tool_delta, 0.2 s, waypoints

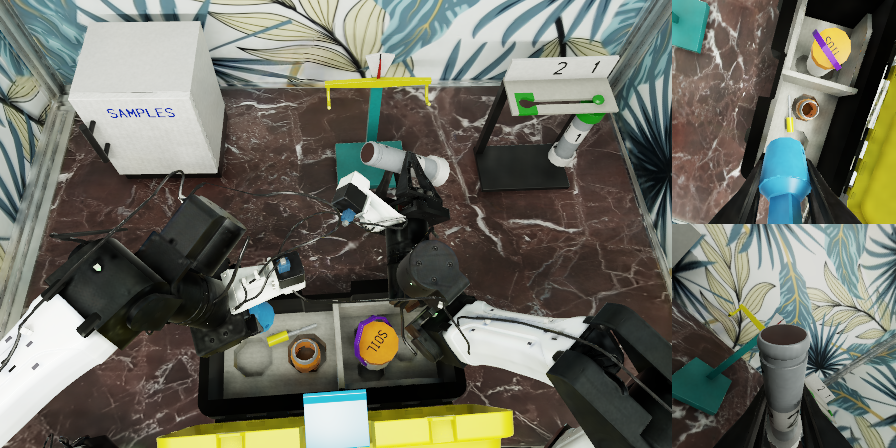R 92 604 398, -2 -13 99, 61 -79 -9, 32. L -112 646 197, 35 93 14, 34 1 -94, 42. Camera 843, 0 89 45, 100 0 0

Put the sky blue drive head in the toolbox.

R500500500500500500484 L480515511510491525478
